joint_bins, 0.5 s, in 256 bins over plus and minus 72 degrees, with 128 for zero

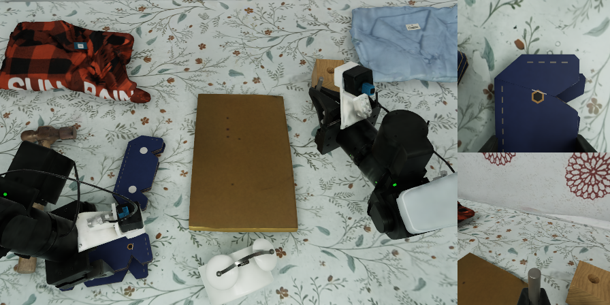R joints 14 108 31 68 -14 -1, 426 -156 117, 88 47 -12, 47 -88 0, 7. L joints -19 72 33 -40 18 53, 186 185 38, 8 -36 -93, -96 -27 2, 60. Camera 3 -1 696, 48 -1 -88, 0 -100 1

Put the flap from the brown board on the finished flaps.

128 128 128 128 128 128 0 129 129 125 132 128 129 212
